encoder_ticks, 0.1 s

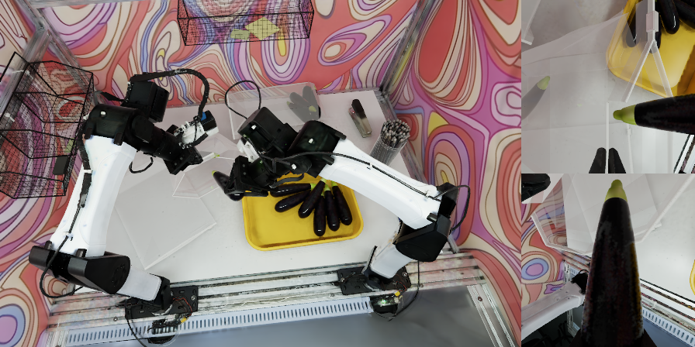R joints 55 93 104 -65 -21 59, 181 58 293, 1 66 -75, 4 -75 -66, 35. L joints -19 89 106 -86 21 43, 279 146 291, 20 -45 -87, -91 -42 1, 1. Camera -114 14 865, 50 -3 -86, -10 -99 -3
2673,3111,3230,1311,1807,2725,35,1829,3059,3258,1065,2288,2533,1

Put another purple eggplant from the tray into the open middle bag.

2664,3150,3220,1386,1803,2709,21,1829,3059,3258,1065,2288,2533,0
